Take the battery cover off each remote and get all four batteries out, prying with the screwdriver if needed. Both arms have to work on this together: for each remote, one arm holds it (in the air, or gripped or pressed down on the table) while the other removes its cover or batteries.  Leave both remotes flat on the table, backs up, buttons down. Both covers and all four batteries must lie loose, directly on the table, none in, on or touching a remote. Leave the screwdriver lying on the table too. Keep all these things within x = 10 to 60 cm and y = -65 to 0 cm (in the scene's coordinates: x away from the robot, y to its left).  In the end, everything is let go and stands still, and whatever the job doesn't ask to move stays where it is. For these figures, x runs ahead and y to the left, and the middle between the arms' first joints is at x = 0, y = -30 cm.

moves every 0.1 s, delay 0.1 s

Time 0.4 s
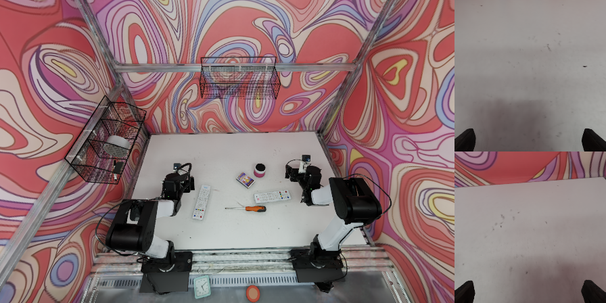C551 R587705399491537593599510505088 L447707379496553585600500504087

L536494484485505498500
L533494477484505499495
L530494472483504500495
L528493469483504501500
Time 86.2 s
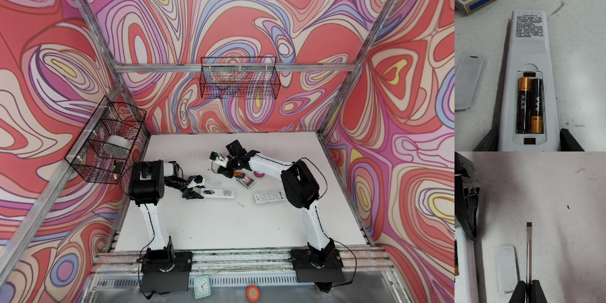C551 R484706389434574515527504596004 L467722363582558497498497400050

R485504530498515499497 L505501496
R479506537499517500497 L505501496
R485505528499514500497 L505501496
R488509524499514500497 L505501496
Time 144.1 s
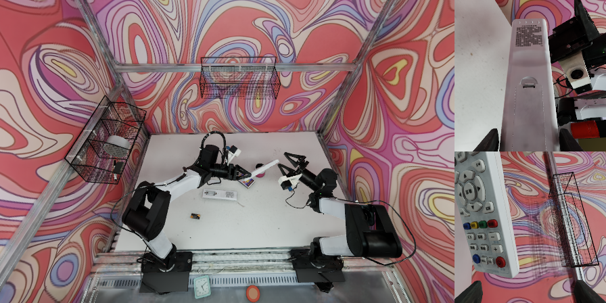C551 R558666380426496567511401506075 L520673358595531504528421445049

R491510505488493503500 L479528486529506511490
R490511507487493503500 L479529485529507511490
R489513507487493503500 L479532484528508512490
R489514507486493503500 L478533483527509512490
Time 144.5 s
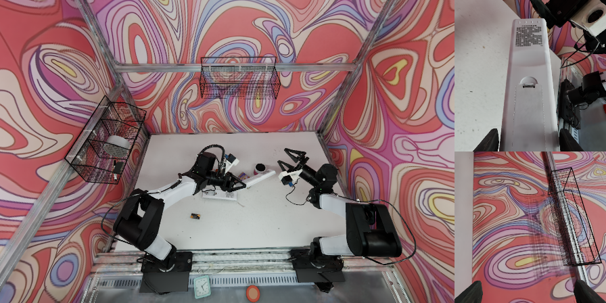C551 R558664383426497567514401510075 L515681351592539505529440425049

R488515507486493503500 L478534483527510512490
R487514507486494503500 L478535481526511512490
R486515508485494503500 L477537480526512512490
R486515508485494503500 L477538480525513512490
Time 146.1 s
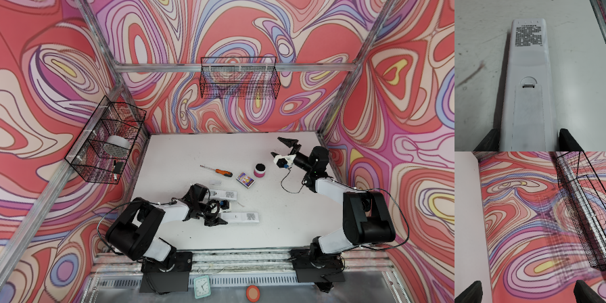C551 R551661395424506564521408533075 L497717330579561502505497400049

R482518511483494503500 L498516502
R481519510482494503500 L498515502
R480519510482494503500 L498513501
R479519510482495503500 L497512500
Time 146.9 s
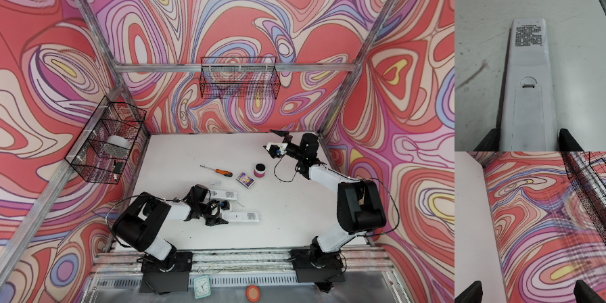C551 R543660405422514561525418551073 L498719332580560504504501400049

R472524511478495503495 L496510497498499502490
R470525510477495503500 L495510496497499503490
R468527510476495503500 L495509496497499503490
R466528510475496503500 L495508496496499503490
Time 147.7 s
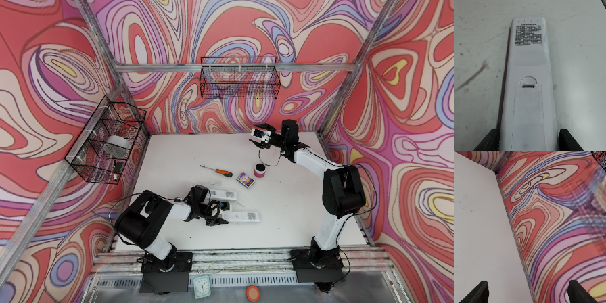C551 R524663416421529554528439574063 L498720332581559504504502400049

R467537498474497500500 L495506496497499503490
R467539495474498499500 L496505497497499502490
R465541493474498499500 L496505497497499502490
R466537495476498499500 L496505497497499502490
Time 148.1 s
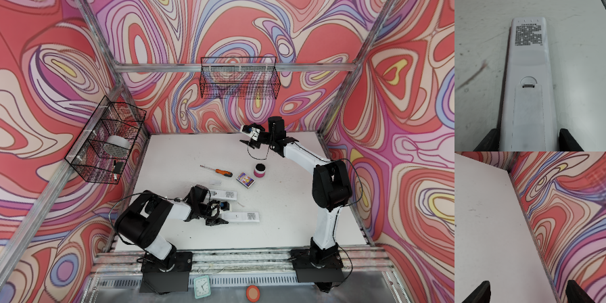C551 R515668418422539548528454584061 L498720332581559504503502400049

R462542491475498498492 L497505497497499502490
R460545486474498497492 L497505497497499502490
R461544486475498496500 L497505497497498502490
R461547483475498495495 L497505497497498502490
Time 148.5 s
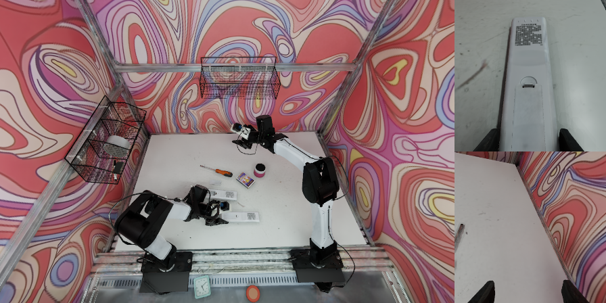C551 R503674417423548542529467590054 L498720332581559504503502400049

R462549480474499495495 L497505497497499503490
R462551478474499494500 L496506496497499503490
R473544479479499495500 L497505497497499503490
R475546476479499495495 L497505497497499502490
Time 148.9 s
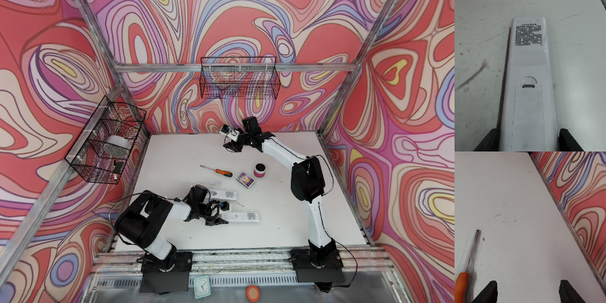C551 R492682415426558535529480594050 L498720332581559504503502400049

R475548474479499494495 L497505497498499502490
R469550474479499494500 L497505497498499502490
R475545477482499494500 L497505497497499502490
R477549472482498494500 L497505497498499502490
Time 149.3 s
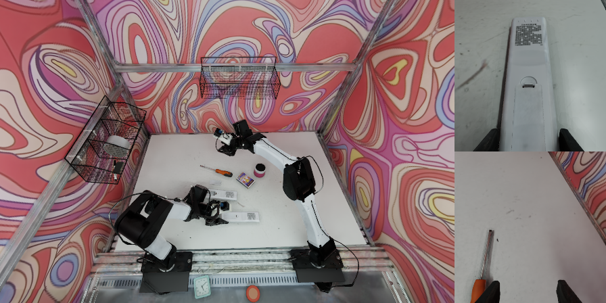C551 R485690411430565530531490595046 L498720332581559504503502400049

R481548472483499494500 L497505497498499502490
R482547474484499495500 L497505497498499502490
R484545476485499495500 L497505497498499502490
R486540478487498496500 L497505497497499502490
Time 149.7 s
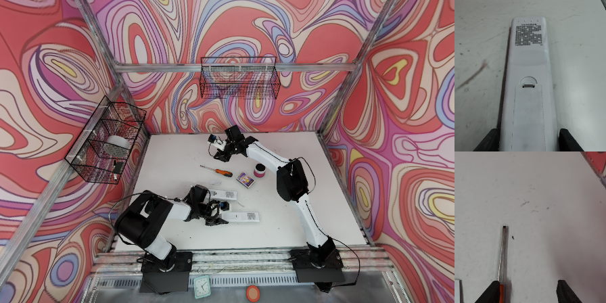C551 R481698407434571525532496595046 L498720332581559504503502400049

R490536481489497497500 L497505497497499502490
R493532483491497498500 L497505497498499502490
R494531485492497499500 L497505497498499502490
R494532485492496499500 L497505497498499502490
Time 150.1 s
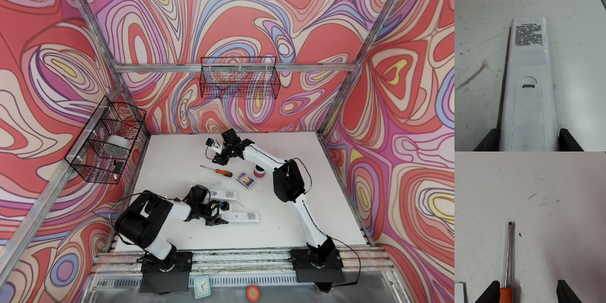C551 R480702405436573524533498594046 L498720332581559504503502400049

R494535484492496499500 L497505497497499502490
R494536483492496499500 L497505497497499502490
R494537483492496499500 L497505497498499502490
R493534483492496499500 L497505497498499502490
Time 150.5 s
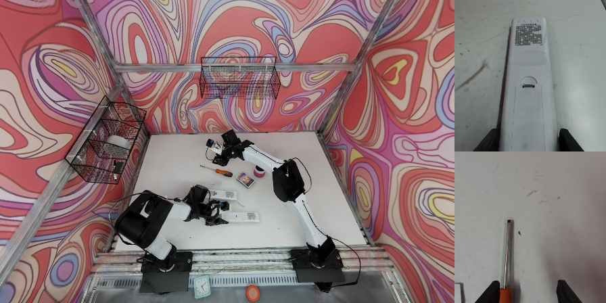C551 R480705405436573524534499594046 L498720332581559504503502400049

R492529484493495500500 L497505497498499502490
R493527484493495500500 L497505497498499502490
R493527484492495500500 L497505497497499502490
R494527483492495499500 L497505497497499502490
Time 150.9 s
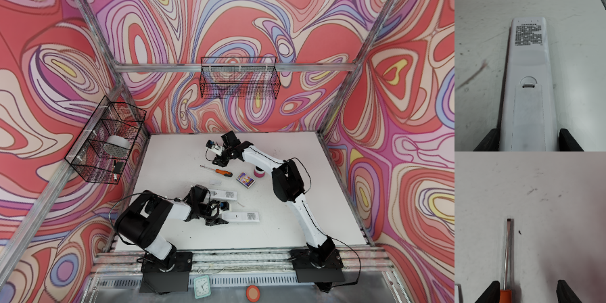C551 R480705405436573524534499594046 L498720332581559504503502400049

R494527483492495499500 L497505497497499502490
R494523484493495500500 L497505497498499502490
R496515487494496500500 L497505497498499502490
R497506492497498501500 L497505497498499502490
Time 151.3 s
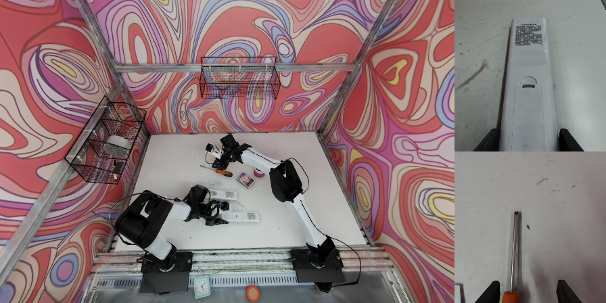C551 R479712402437575518531504595046 L498720332581559504503502400049

R499498497 L497505497497499502490
R500497499 L497505497497499502490
R500495501 L497505497498499502490
R500494502 L497505497498499502490
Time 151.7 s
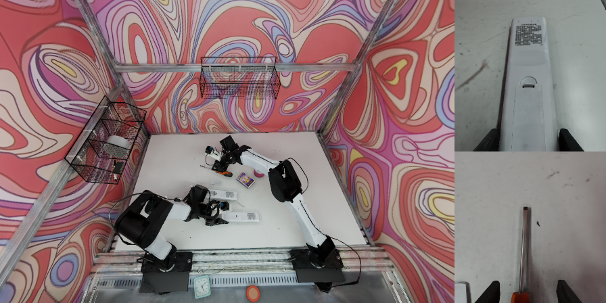C551 R479713400436575516530505595046 L498720332581559504503502400049

R500494502 L497505497497499502490
R500495502 L497505497497499502490
R500495502 L497505497498499502490
R500495502 L497505497498499502490
R500495502 L497505497498499502490
R500495502 L497505497498499502490
R500495502 L497505497497499502490
R500495502 L497505497498499502490
R500495502 L497505497498499502490
R500496502 L497505497498499502490
R500496501 L497505497498499502490
R500496501 L497505497498499502490
R500496501 L497505497498499502490
R500496501 L497505497497499502490
R500497501 L497505497498499502490
R498498499500497500494 L497505497498499502490
R496500499500495500494 L497505497498499502490
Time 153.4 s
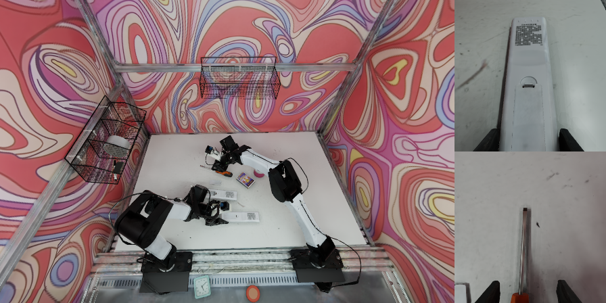C551 R479713401436575516530505595043 L498720332581559504503502400049

R494502497500493500500 L497505497498499502490
R494507495499493499500 L497505497498499502490
R495518491497491498494 L497505497497499502490
R496526490496490497494 L497505497498499502490
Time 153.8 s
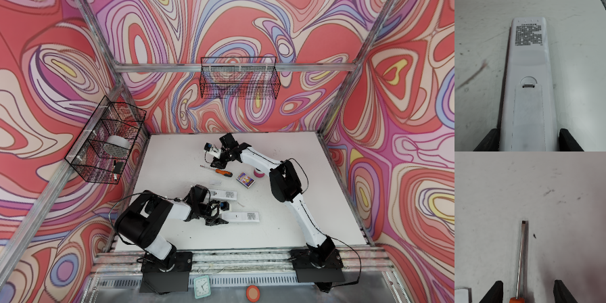C551 R477707402433573517527502596038 L498720332581559504503502400049

R495532489495489497500 L497505497498499502490
R497537489494490496500 L497505497498499502490
R498540488494489496500 L497505497497499502490
R498539488494489496500 L497505497498499502490
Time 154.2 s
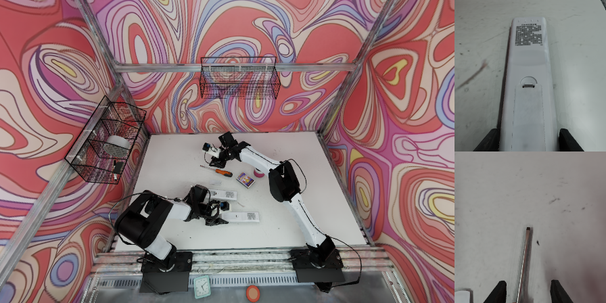C551 R475708401432572513520501598035 L498720332581559504503502400049

R497537488494488496500 L497505497498499502490
R497535488494489496500 L497505497498499502490
R499536488494492496500 L497505497498499502490
R500538487493494496500 L497505497497499502490
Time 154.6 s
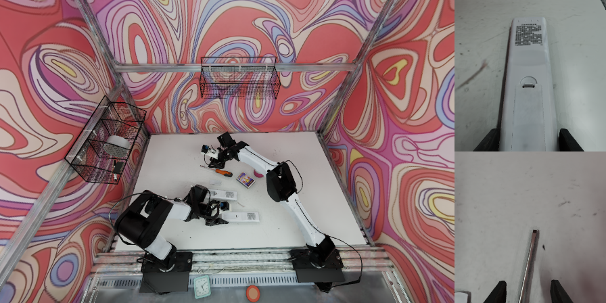C551 R473710401431572508512500599035 L498720332581559504503502400049

R500539487493495496500 L497505497498499502490
R501540488493496496500 L497505497498499502490
R501541490494496497500 L497505497498499502490
R501541490494496497500 L497505497498499502490
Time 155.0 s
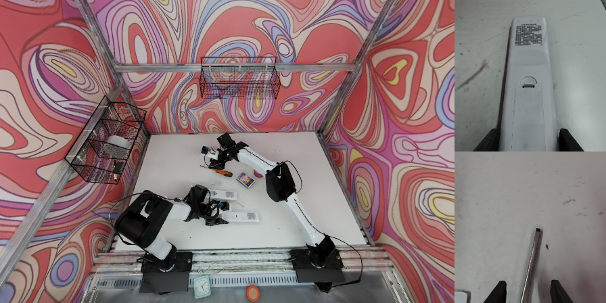C551 R473711400432573507511500599035 L498720332581559504503502400049

R501543490494497497500 L497505497497499502490
R501542490494497497500 L497505497498499502490
R501543490494497497500 L497505497498499502490
R501541491494497497500 L497505497498499502490
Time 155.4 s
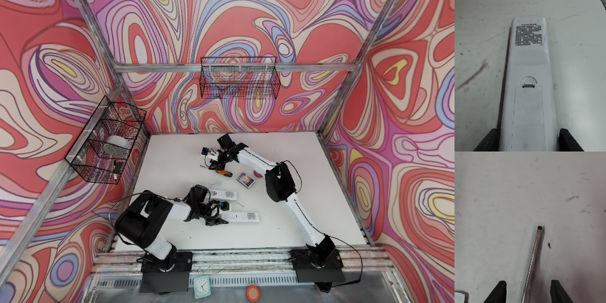C551 R474713400432573507511501599035 L498720332581559504503502400049

R500542491494497497500 L497505497498499502490
R501544490494497497500 L497505497498499502490
R501545490494497497500 L497505497498499502490
R501544490494497497500 L497505497497499502490
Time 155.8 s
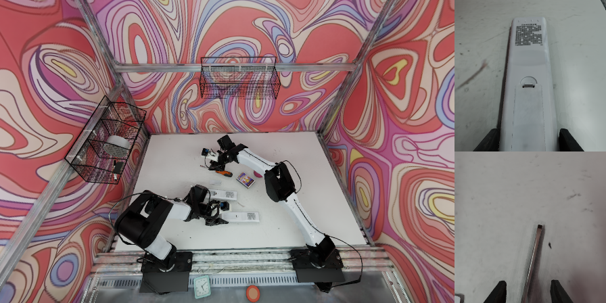C551 R473716400432573507511501599035 L498720332581559504503502400049

R501543490494497497500 L497505497498499502490
R501543490494497497500 L497505497498499502490
R502544490494497497500 L497505497498499502490
R502545489494497497500 L497505497498499502490
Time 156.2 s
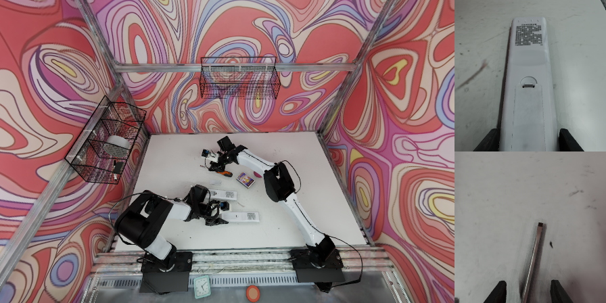C551 R473718401432573507511500599035 L498720332581559504503502400049

R502545489494497497500 L497505497498499502490
R502545489494497497500 L497505497498499502490
R502542490494497497500 L497505497498499502490
R502539489494497497500 L497505497498499502490
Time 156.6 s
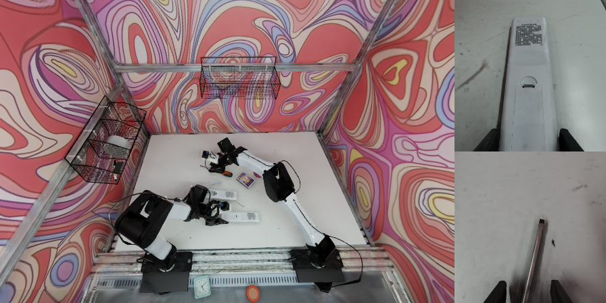C551 R473720401432573507511501599035 L498720332581559504503502400049

R502537489494497497500 L497505497498499502490
R502536489494497497500 L497505497498499502490
R502536489494497497500 L497505497497499502490
R502536488494497497500 L497505497498499502490
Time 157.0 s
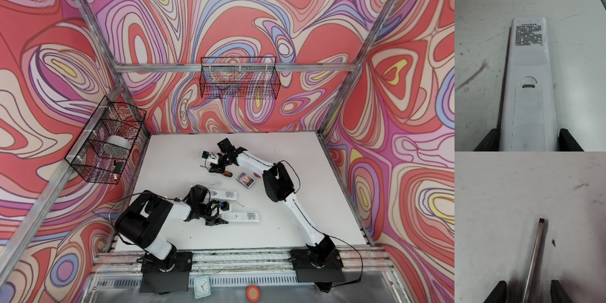C551 R473721400432573507511501599035 L498720332581559504503502400049

R502532489494497497500 L497505497498499502490
R505530490495498496500 L497505497498499502490
R500500500500500500500 L497505497498499502490
R500500500500500500500 L497505497498499502490
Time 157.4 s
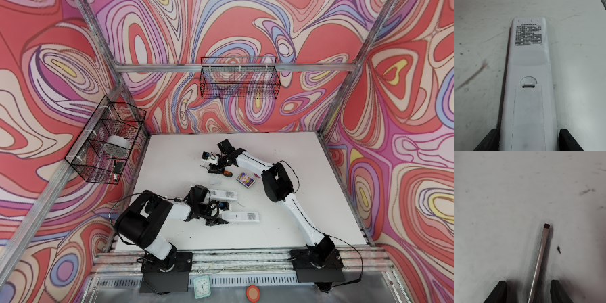C551 R471722400429570505508501600035 L498720332581559504503502400049

R501500500 L497505497498499502490
L497505497498499502490
R502501497 L496507497497498503490
R503501494 L494509498496498503490
R504501491 L493511498495498503490
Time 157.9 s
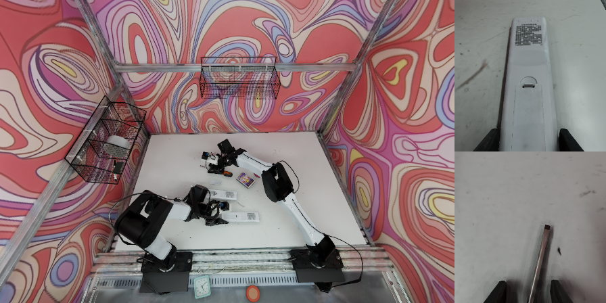C551 R471722400427568505507501600035 L498720332581559504503502400049

R506501492499501497500 L493511498495498503490
R506501492498501496465 L494511497496498504490
R506502492497502495465 L494511497496498505490
R508501495498502495486 L494511497497498506490
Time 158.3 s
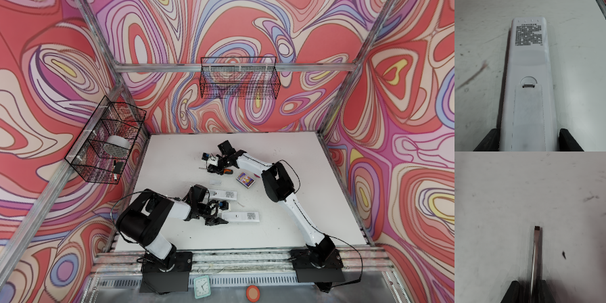C551 R470721398426567504505499600004 L498720332582557503503500400049

R510503497497503495500 L494511497497498506490
R511502498497503495500 L494511497497498506490
R510503497497503495500 L494511497497498506490
R510502497497503495497 L494511497497498506490
R510502497497503495497 L494511497497498505490
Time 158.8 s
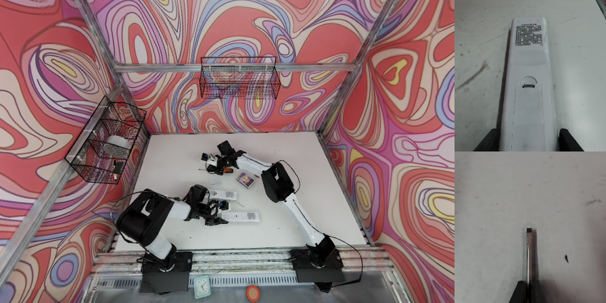C551 R470721398426567504505499600004 L498720332582557503503500400049

R510502498497503495497 L494511497497498506490
R510502498497503495497 L494511497497498506490
R510502498497503495497 L494511497497498506490
R508502498497503496497 L494511497497498506490
